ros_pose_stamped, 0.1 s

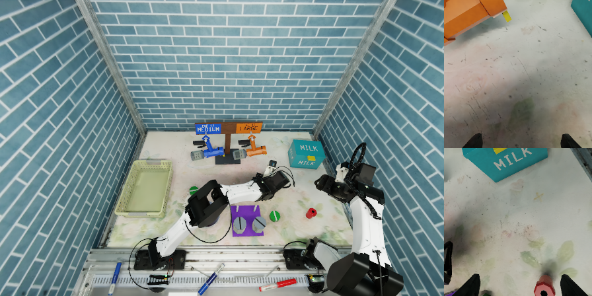R 246 -384 182, 57 2 -82, -38 -88 -29, 72. L 352 -169 73, 75 -20 -64, -31 -95 -6, 66. Camera -128 61 883, 64 -1 -77, 0 -100 1
right_pose: {position: {x: 0.2460, y: -0.3839, z: 0.1820}, orientation: {x: -0.925, y: 0.233, z: -0.290, w: 0.082}}
right_gripper: {position: 0.0720}
left_pose: {position: {x: 0.3519, y: -0.1687, z: 0.0726}, orientation: {x: 0.891, y: -0.153, z: 0.425, w: 0.039}}
left_gripper: {position: 0.0664}

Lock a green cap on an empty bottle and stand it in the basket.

right_pose: {position: {x: 0.2460, y: -0.3838, z: 0.1820}, orientation: {x: -0.925, y: 0.233, z: -0.290, w: 0.082}}
right_gripper: {position: 0.0727}
left_pose: {position: {x: 0.3130, y: -0.1697, z: 0.0811}, orientation: {x: 0.915, y: -0.193, z: 0.352, w: 0.038}}
left_gripper: {position: 0.0670}
